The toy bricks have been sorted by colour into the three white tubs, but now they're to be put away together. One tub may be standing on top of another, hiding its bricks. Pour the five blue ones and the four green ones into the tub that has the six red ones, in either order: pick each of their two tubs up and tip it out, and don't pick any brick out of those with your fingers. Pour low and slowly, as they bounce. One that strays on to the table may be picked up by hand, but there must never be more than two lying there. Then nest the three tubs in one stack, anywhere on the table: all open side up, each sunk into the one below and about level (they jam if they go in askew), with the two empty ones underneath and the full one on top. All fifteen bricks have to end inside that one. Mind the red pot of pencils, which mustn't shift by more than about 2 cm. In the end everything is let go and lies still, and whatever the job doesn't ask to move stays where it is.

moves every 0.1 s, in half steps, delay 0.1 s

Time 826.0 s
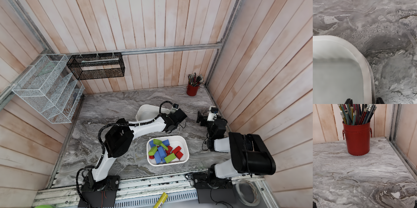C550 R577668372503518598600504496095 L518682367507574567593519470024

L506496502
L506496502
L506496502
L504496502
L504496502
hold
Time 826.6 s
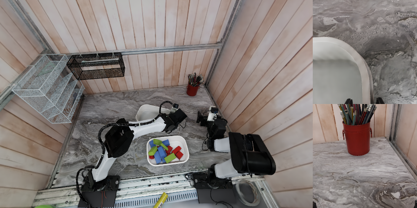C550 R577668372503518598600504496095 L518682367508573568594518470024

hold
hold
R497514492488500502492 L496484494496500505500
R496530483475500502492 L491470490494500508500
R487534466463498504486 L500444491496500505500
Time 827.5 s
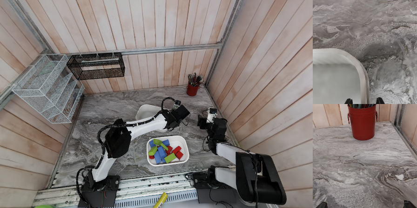C550 R573669366501531595600505498074 L520673367508574567593518469024

R461538404437498505491 L396436479492502494500
R458542392430498505486 L361426479492500492500
R455542382428500506491 L348422484495500491500
R451540372423500506486 L345428480498502490500
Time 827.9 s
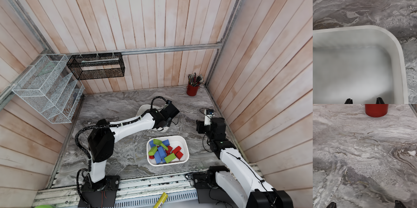C550 R564668353494552585600507503054 L502667362508578563593517468024

R448536364422500508491 L349436476497506492500
R444530364423498506486 L350446474497508492500
R442526368428498506491 L353448473499510493500
R445522385435496504486 L355454472501510494500
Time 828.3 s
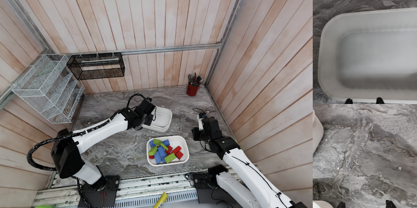C550 R551669337484575564599514509037 L475658358509578561594513469024

R452522400442496503491 L360456470501510494500
R461520424454498502495 L378464471502510494500
R460514441466496503500 L392470473502510496500
R474510458477498503500 L416480477501508498500
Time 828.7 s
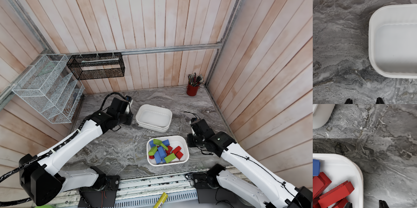C550 R541671324479589542598517511026 L451651355512576564595510471024

R487508470484498502500 L430484480501506498500
R497504481489500500500 L453488484501504498500
R500502485492500499500 L464490487501500498500
R501500487492500499500 L482492490
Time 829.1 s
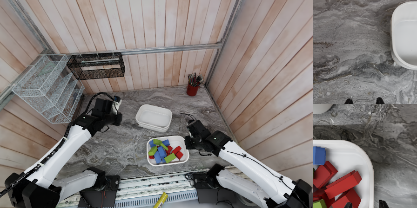C550 R539673321478591536597519512026 L439649354511575565595510472024

R502500490494500499500 L491494492
R502498490 L495496491
R502498490 L497496492
R503498493 L497494492
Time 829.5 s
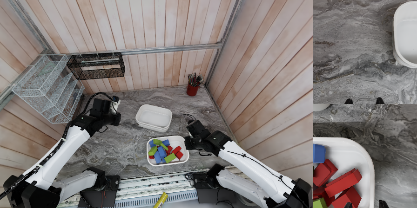C550 R539673320478591534597519512026 L438648354511575565595511472024

R502498496 L497494492
L496494494
L497496497
hold
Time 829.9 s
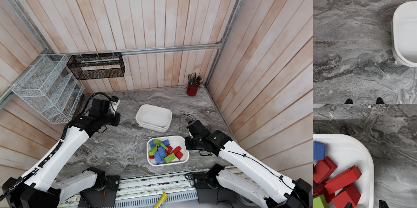C550 R539673319478592533598519511026 L437648353512575565595510472024

hold
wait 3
R494510508504502502500
R489522515507500503500
R491544516507502503500
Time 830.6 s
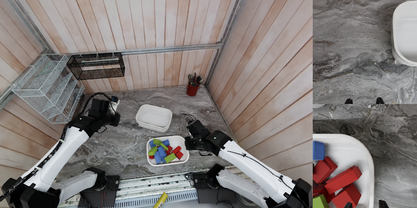C550 R539673320478592533597519511026 L437648353512575565595510472024

R494566508
R497570501500502500500
R496562500500502500500
R496546498501500498500
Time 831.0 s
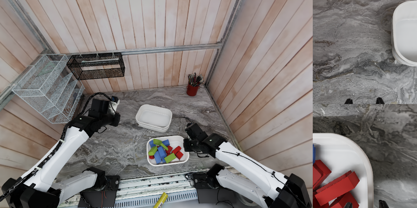C550 R538682320478592533598520510026 L437648353512575565595510472024

R498536495499498497500
R500524496501498498494
R502518496501500498494
R502516494
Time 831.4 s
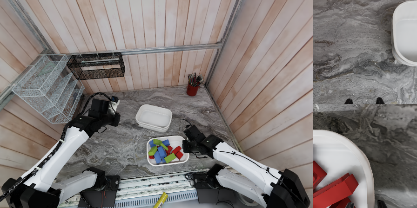C550 R537686320478592532598520510022 L437648353512575565595510472024

R504514495
R504514495
R507516494
R506512496
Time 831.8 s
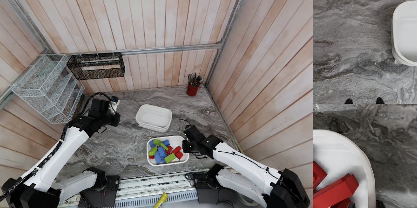C550 R537686320478592532597520510021 L437648353512575565595510472024

R504506500
hold
hold
hold
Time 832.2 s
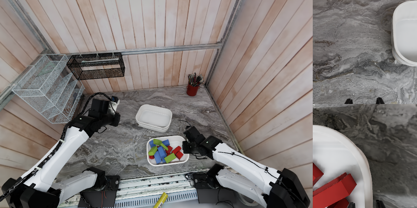C550 R538687319479592532598519510021 L437648353512575565595510472024

R501500498501498498492
R501500498500498500492
hold
hold
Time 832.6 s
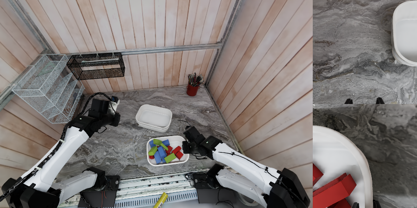C550 R538688319479592532598519510013 L437648353512575565595510472024

hold
hold
R500500500500500500487
R501500498498500499487
R498500499
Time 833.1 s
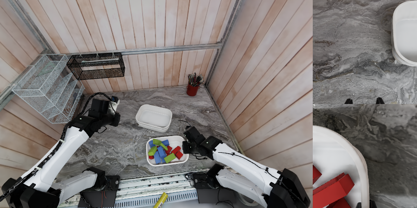C550 R538687319479592532598519511006 L437648353512575565595510472024

hold
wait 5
R497476497498500504496
R494454493496500505496
R493416495496502505496
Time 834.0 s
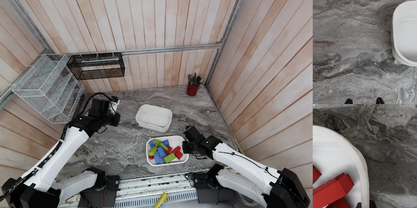C550 R538687319479592532598519511006 L437648353512575565595510472024

R488382503500502509496
R481356522508508512496
R481352529509512510496
R476366551508520506496
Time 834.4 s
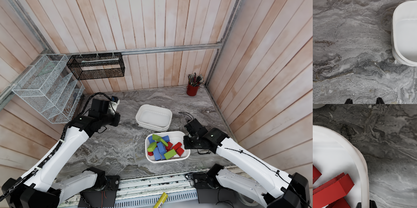C550 R537670321480593532598519509006 L437648353512575565595510472024

R472384570506526501496
R466410592506532496496
R463424604506536496496
R464438609505538493496
